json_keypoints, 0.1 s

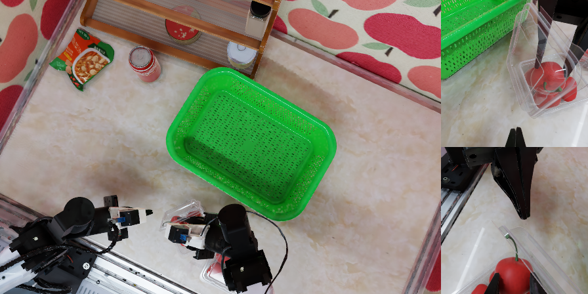R 202 39 96, -17 81 -56, 98 20 1, 28. L 195 130 88, 46 -70 -54, -83 -55 0, 0. Camera 335 -3 966, 9 4 -100, 43 -90 0
{"right": {"points": [222.4, -58.3, 162.6, 179.0, 34.5, 95.6, 225.8, 44.3, 95.9]}, "left": {"points": [139.9, 213.7, 153.6, 187.0, 124.0, 88.5, 203.7, 135.0, 88.4]}}

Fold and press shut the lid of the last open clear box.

{"right": {"points": [235.8, -55.0, 162.3, 206.5, 40.3, 94.9, 226.0, 44.4, 95.0]}, "left": {"points": [159.3, 210.8, 154.7, 206.8, 120.0, 91.5, 223.5, 131.0, 91.4]}}
